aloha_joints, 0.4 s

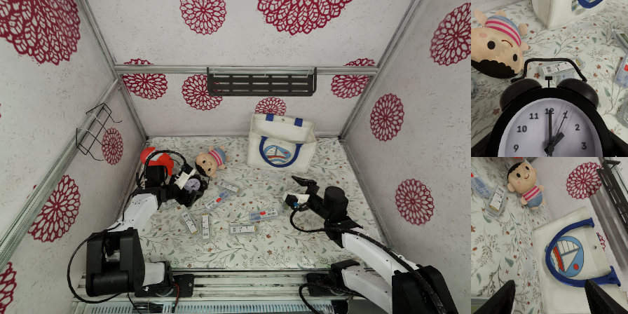R joints 12 60 19 23 -24 -64, 306 -165 181, 77 59 -25, 49 -30 82, 72. L joints 4 78 44 -21 38 34, 328 228 135, 51 -58 -64, -69 -72 10, 88. Camera -128 59 886, 64 -1 -77, -1 -100 0
[0.078, 1.362, 0.761, -0.359, 0.665, 0.590, 0.95, 0.208, 1.051, 0.334, 0.402, -0.418, -1.110, 0.78]

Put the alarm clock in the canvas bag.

[-0.052, 1.497, 0.964, -0.598, 0.896, 0.852, 0.50, 0.283, 1.067, 0.518, 0.174, -0.603, -1.436, 0.78]
